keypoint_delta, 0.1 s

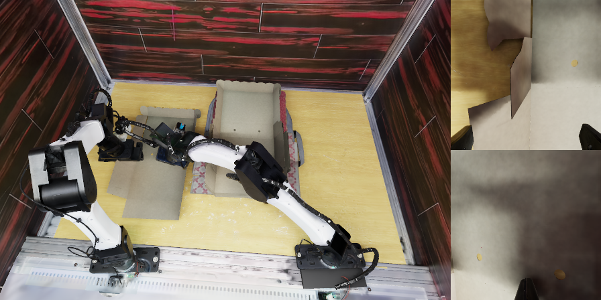R -220 873 529, -41 83 37, 88 46 -7, 0. L -349 829 500, 8 98 19, 100 -8 -4, 89. Camera 889, -1 84 54, 100 1 0

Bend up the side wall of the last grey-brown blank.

R500507500502502496502502497 L519478493515489498527506501
